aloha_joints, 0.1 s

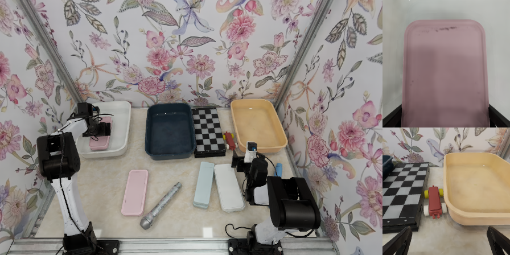R joints -3 90 15 58 -2 -2, 372 -314 99, 96 -1 -28, 0 -100 1, 94. L joints 11 130 99 -29 3 5, 541 407 46, 49 6 -87, 10 -99 -1, 88. Camera -138 -58 888, 64 -1 -77, -1 -100 1
[0.194, 2.270, 1.735, -0.513, 0.047, 0.081, 0.94, -0.050, 1.566, 0.259, 1.019, -0.038, -0.034, 1.00]

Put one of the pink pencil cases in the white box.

[0.196, 2.294, 1.706, -0.481, 0.060, 0.076, 0.50, -0.050, 1.566, 0.259, 1.019, -0.038, -0.034, 1.00]
